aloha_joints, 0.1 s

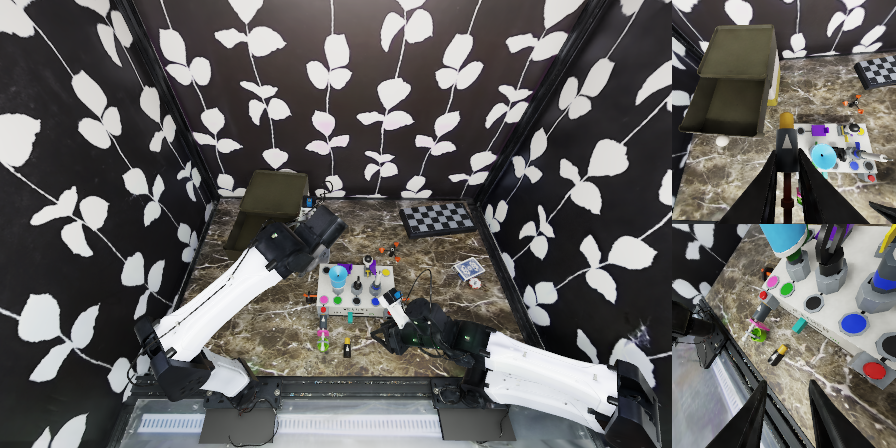R joints 59 50 26 -19 -7 28, 131 -61 122, 29 67 -68, 60 -68 -42, 43. L joints -48 82 95 -72 -33 -36, 284 129 317, 68 4 -73, -1 -100 -7, 21. Camera -118 68 886, 63 -1 -77, 0 -100 1
[-0.837, 1.438, 1.658, -1.258, -0.572, -0.632, 0.23, 1.023, 0.880, 0.457, -0.334, -0.114, 0.493, 0.46]

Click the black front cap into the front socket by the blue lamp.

[-0.652, 1.367, 1.614, -1.153, -0.384, -0.420, 0.12, 1.240, 0.944, 0.559, -0.367, 0.235, 0.731, 0.48]
